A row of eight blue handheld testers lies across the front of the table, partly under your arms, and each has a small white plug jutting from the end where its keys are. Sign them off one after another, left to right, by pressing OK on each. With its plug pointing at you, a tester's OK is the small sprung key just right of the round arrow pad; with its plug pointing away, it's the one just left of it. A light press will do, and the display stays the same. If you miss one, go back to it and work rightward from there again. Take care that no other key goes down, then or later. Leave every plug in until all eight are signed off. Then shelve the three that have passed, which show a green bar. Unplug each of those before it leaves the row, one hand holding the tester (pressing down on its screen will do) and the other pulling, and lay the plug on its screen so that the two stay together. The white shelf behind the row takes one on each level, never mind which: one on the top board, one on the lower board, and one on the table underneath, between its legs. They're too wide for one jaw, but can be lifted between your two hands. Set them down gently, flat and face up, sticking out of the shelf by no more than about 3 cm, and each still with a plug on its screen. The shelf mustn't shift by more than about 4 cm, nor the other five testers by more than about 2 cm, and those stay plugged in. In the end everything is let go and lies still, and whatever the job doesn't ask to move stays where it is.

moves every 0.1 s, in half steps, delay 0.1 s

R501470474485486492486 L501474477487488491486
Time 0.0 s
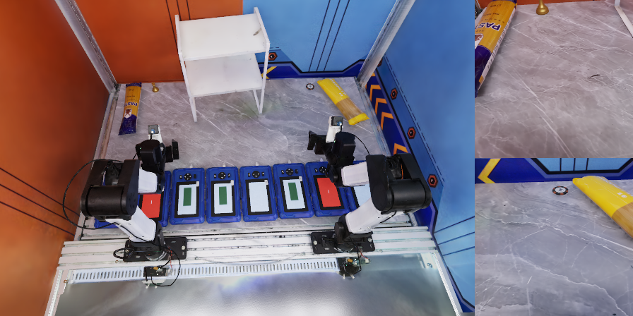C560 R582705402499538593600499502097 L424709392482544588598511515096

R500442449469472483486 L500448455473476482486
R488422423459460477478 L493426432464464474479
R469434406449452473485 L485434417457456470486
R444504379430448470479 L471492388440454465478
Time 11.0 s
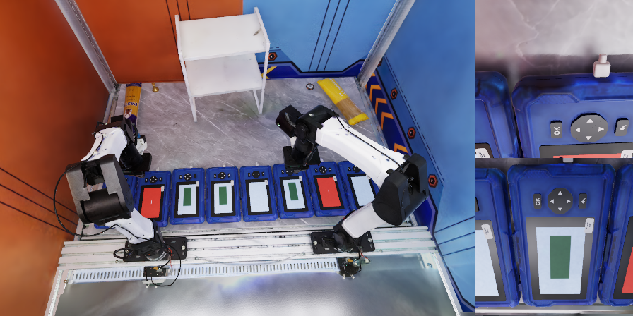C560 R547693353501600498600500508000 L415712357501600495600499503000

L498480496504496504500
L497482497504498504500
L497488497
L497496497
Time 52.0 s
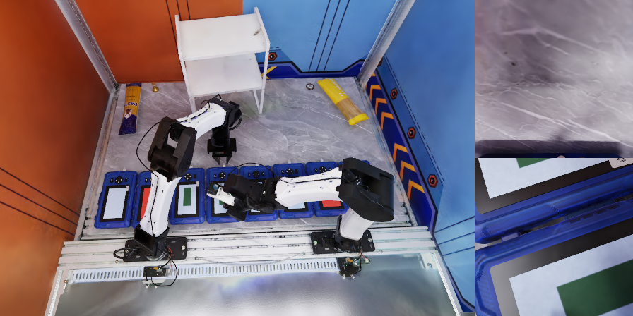C560 R488719330446583515526499597000 L485722376502597474600499505009

R523540499496500489500 L497524495495500503492
R522540496496500489500 L494522492493500505500
R520534496496500489500 L494520492493500505500
R515526498497500492500 L494520492493500505500
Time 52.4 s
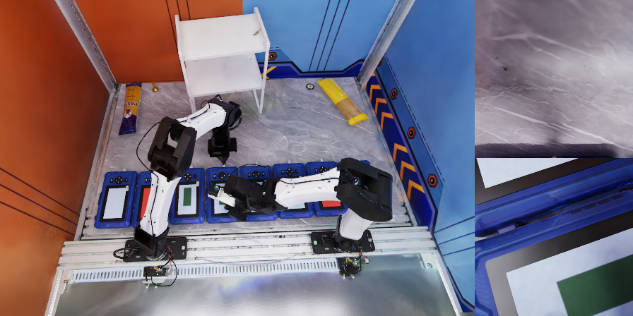C560 R489720330447583515526499597000 L486723376503597475600499505000

R517526496497500492500 L495518503499500504500
R518526495496500489500 L497516516503500503500
R521524494496500489500 L497516516
R521524494496500489500 L499510523507500501500
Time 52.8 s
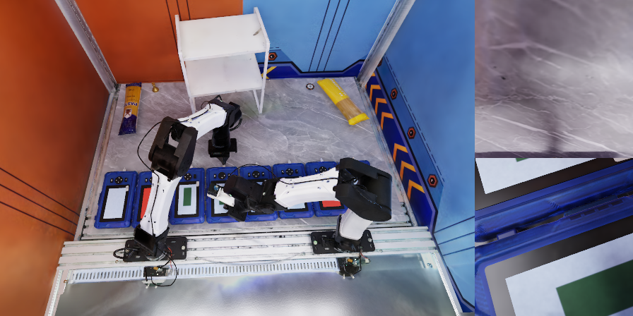C560 R488720330446583515526499597000 L485725377502597474600500505000

R521522494496500489500 L502500528511500499500
R521522494496500489500 L503500532514500499500
R520522496496500489500 L502500537514500499500
R520522496496500489500 L503500542517500499500
R520522496496500489500 L503500548518500497500
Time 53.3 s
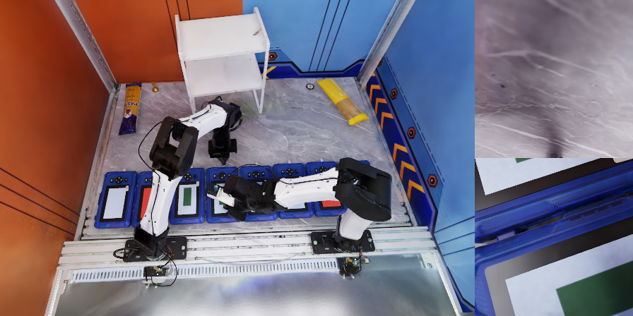C560 R488720330446583515526499597000 L485725377501597475600500505000

R521522494496500489500 L505500552521500497500
R521522494496500489500 L506498551518500497500
R521522494496500489500 L505494542517500496500
R520522496496500489500 L506488535514500496500
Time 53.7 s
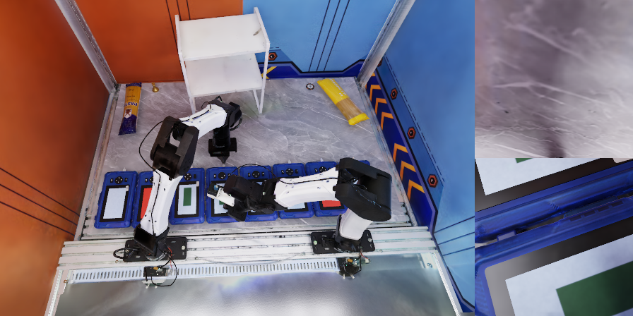C560 R488720330446582515526499597000 L485727380501598478600500505000

R520522496496500489500 L505488531514500496500
R520522496498500487500 L505488531514500496500
R521522494498500487500 L505488531514500496500
R521522494496500489500 L506488529511500496500
R521522494496500489500 L504488525510500498500
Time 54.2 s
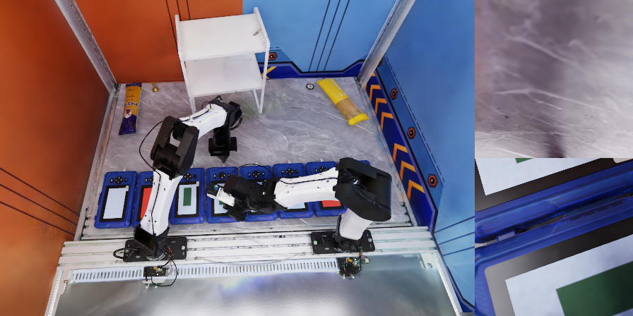C560 R488720330445582515526499597000 L485726382501598481600499505000

R521522494496500489500 L505490512
R521522494496500489500 L503494497
R521522494496500489500 L501496490
R521522494498500487500 L501496490
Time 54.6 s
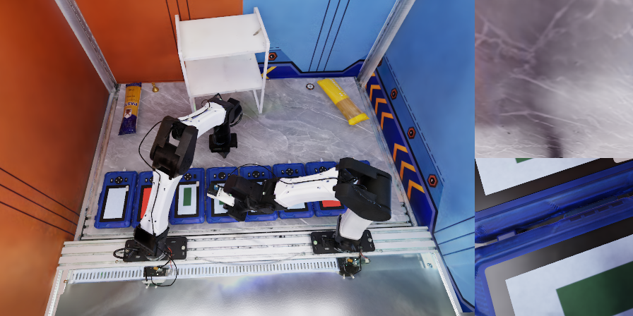C560 R488720330445582515526499597000 L486726385502599485600499505000

R521522494498500487500 L501496490
R521522494496500489500 L501496490
R521522494496500489500 L501498493
R521522494496500489500 L501498496
R521522494496500489500
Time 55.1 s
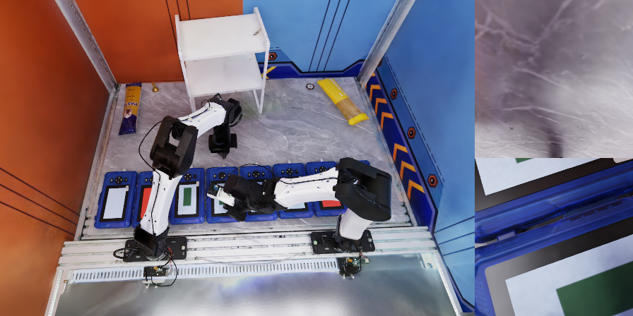C560 R488720330445582515526499597000 L485725384501599484600499505000

R521522494496500489500
R521522494496500489500
R521522494498500487500
R514488499500500494500 L500476494487500499514
R507454504501500499500 L498456487473500503512
R526422504 L500434470476502503521
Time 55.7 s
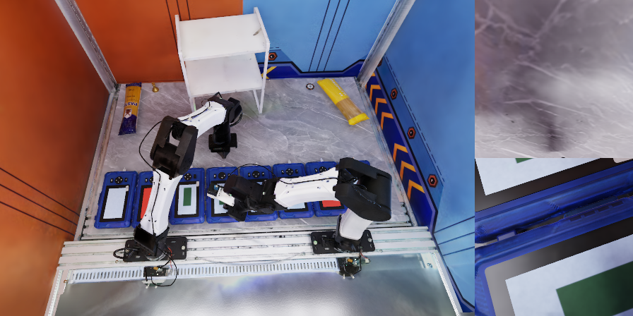C560 R489720330446583515526499597000 L487722385502598482600499505012

R544388504 L489430443478500504512
R529392504502500507500 L482454436481500507507
R500406506505498515500 L487462454489500504500
R480432504505496515500 L493472475
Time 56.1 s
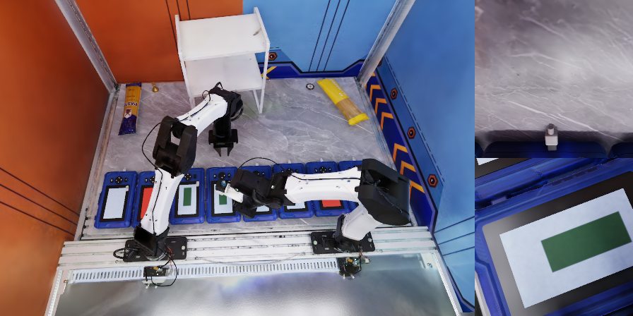C560 R498713331453587514528499596000 L486715381500596474600501505023

R475446504505496515500 L496482480
R471442506507496517500 L498488485
R466440508507496519500 L499488486
R466444508507496519500 L501486490
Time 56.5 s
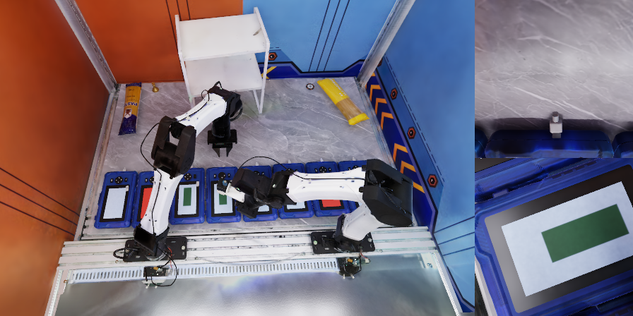C560 R498712331453587514527499596000 L485714379500596472600502505023

R476456506505498515500 L500488494
R485474502504498511500 L501494496
R490488502502500507500
R494496500 L500504500
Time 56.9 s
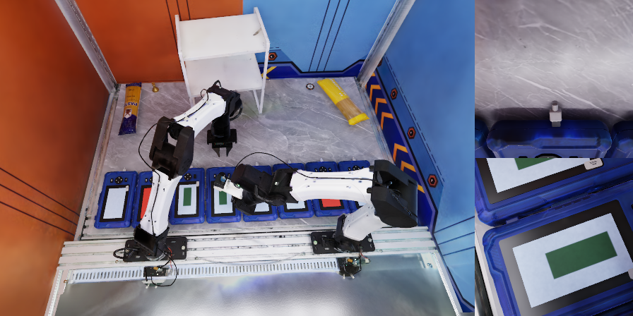C560 R495707331448584515526499596000 L485713379500596473600501505023

L500504500
hold
hold
hold
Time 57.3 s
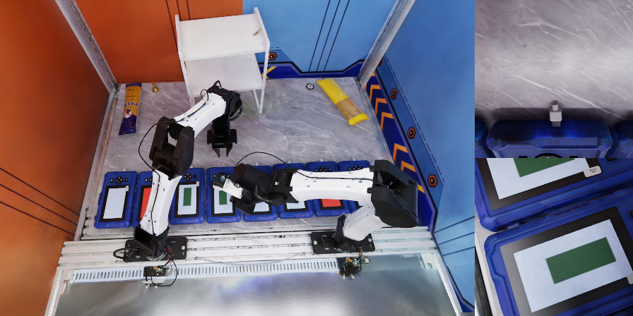C560 R494706331446583516526499596000 L485713379500596473600501505023

R503504500
R503504500
R504504498
R504504498
R504504498
R504504501 L500526494
R504506501 L499544489
R503506500 L499552489500498500500
R504504498 L507536501505498497500
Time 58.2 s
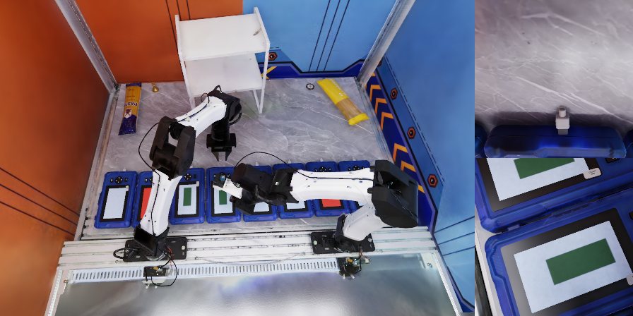C560 R494706331446583516526499596000 L483719375498595468600504505023

L512524511510498495500
L511520512510498495500
L509518508507500495500
L509516508507500495500
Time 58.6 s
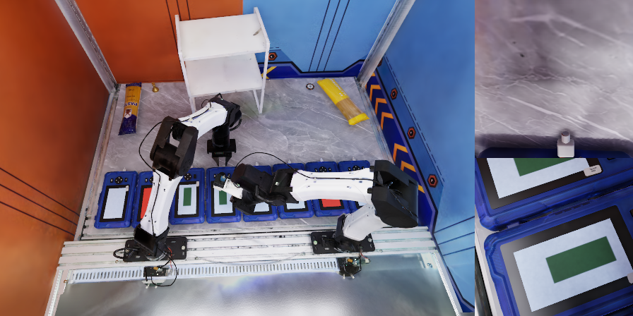C560 R494706331447583516526499596000 L484723374498595469600503506023

L508510509507500495500
L507510507507500495500
L507510507505500497500
L507508507505500497500
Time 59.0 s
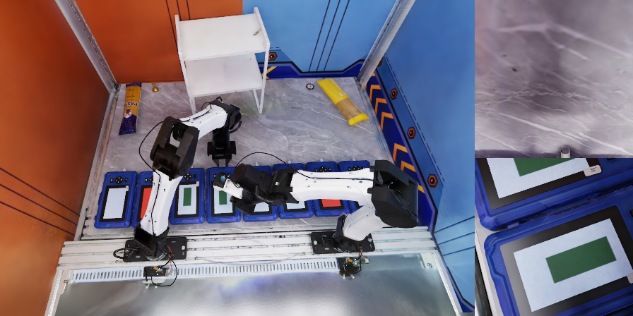C560 R494706331446583516526499596000 L484726374499595470600503506023

L509504508505500497500
L507506507505500497500
L505504507
L505504507
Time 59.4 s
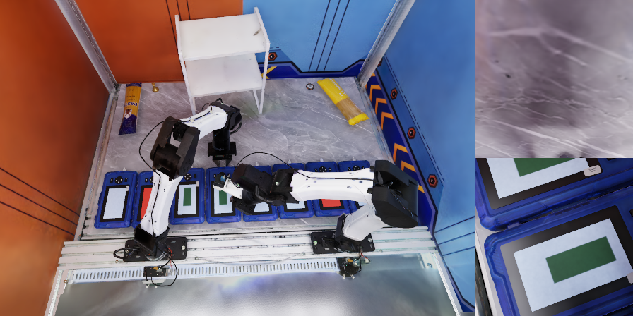C560 R494706331446583516526499596000 L484726374499596471600503506023

L505504507
L505504507
L505504507
L505504507
L505504507
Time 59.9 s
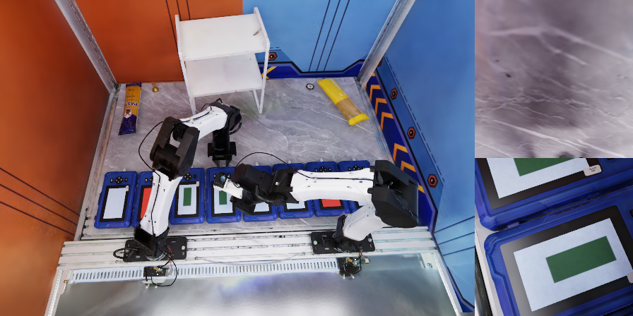C560 R494706331447583516526499596000 L484726374500596471600502506023

L505504507
L505504507
L503502505
L502502504
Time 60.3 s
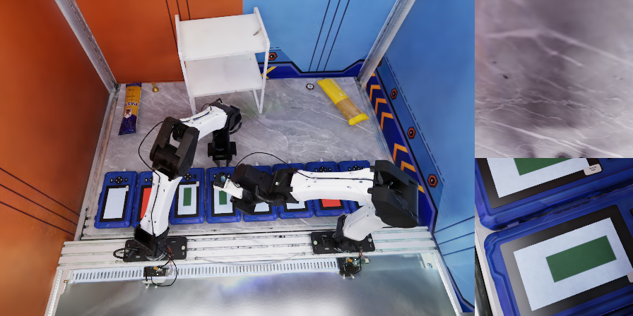C560 R495707331447583515526499596000 L485726374500596472600501506023

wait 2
L501502501500500500476
L501502501500500500476
L496502499500500503491
L496502499499500501491
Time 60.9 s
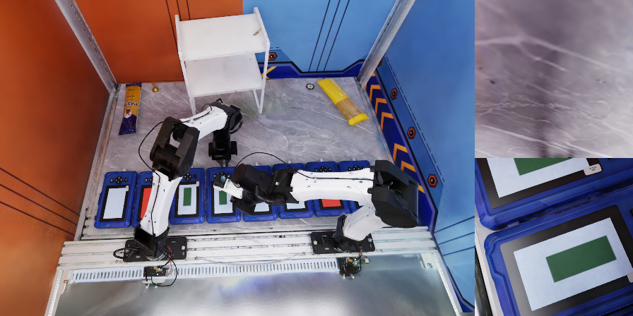C560 R495707331447583515526499596000 L486727375502596473600500506010

L496502499499500501491
L496502499
L496502499
L495498503
L496492507
L495478512
L497462516
L496438507
L491422495493500505491
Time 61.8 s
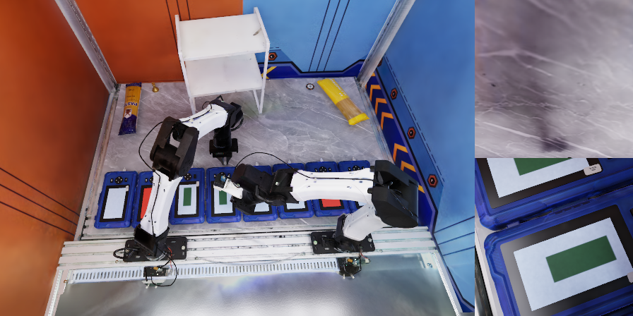C560 R495707331447583515526499596000 L487723378503597476600498506010

L486438485490500505491
L485456481490500505491
L485472481490500505491
L486476485493500502491
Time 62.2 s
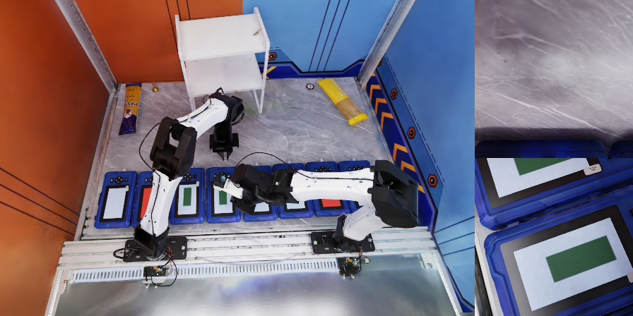C560 R495707331447583515526499596000 L487718378501597474600500506010

L491478489
L491478492
L493478493
L497482497
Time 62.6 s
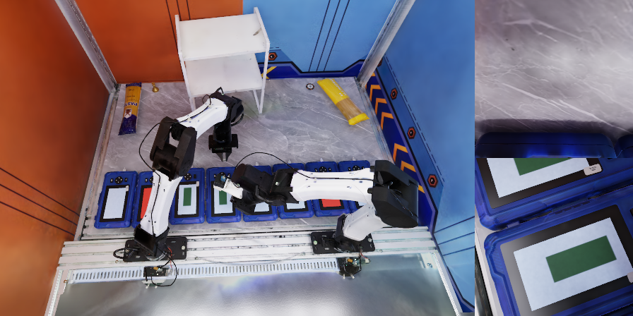C560 R495707331447583515526499596000 L486717376500596472600502506010

L500484500
L501488501
L501490501
L501496501
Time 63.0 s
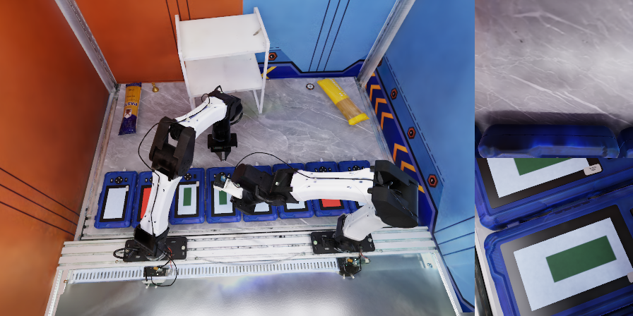C560 R495707331447583515526499596000 L485715376500596472600501506010

hold
hold
hold
hold
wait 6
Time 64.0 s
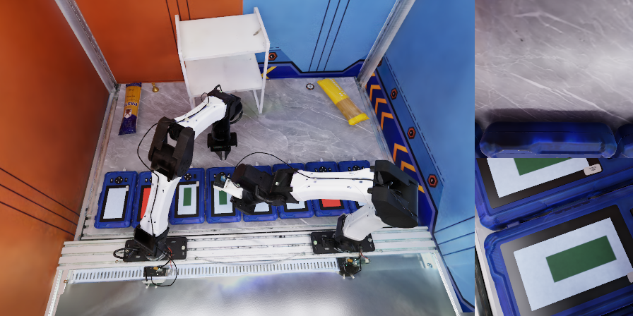C560 R495707331447583515526499596000 L485715377501596473600501506010

hold
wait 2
R528500501 L498498469507500501491
R557498502 L499496441516500503491
R562498502 L502488438520500502491
